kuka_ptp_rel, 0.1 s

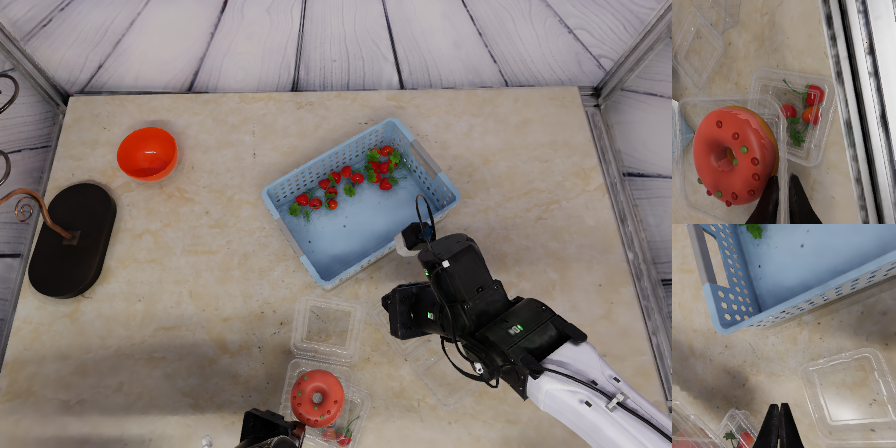R joints 33 85 55 -30 -15 28, 285 -80 120, 30 47 -83, 20 -88 -43, 0. L joints -70 63 37 -34 -6 36, 109 59 98, 27 -43 -86, -91 18 -38, 6. Camera 156 7 761, 37 -1 -93, -2 -100 0

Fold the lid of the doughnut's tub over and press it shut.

L: PTP_REL {A1 -0.32, A2 0.40, A3 -0.12, A4 0.48, A5 0.64, A6 1.03}
L: GRIP(4.6)
